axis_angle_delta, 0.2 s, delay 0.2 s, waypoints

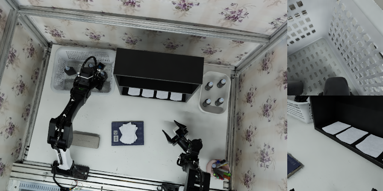R 333 -184 94, 63 75 -20, 77 -64 0, 77. L 545 240 72, 64 -26 -73, -38 -93 1, 22. Camera 157 -62 1481, 22 4 -97, 20 -98 1

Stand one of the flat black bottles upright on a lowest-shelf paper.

right position: 0.0 0.0 0.1; rotation: 0.25 0.48 -0.84 0.4; gripper: 7.8
left position: -2.3 -0.1 8.1; rotation: -0.04 -0.93 -0.38 2.0; gripper: 1.7
